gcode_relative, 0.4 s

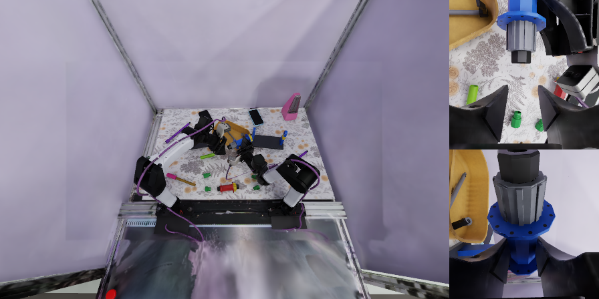R 347 -77 168, 86 52 2, -1 -2 100, 34. L 284 40 176, 15 -71 -69, -84 -46 29, 45. Camera -174 11 958, 51 2 -86, 1 -100 -2

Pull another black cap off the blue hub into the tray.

T1 G91 G1 X0.0 Y0.0 Z0.0 A0.0 B0.0 C0.0 S0.0
T2 G91 G1 X7.3 Y-12.6 Z0.1 A0.0 B-0.1 C0.2 S45.3
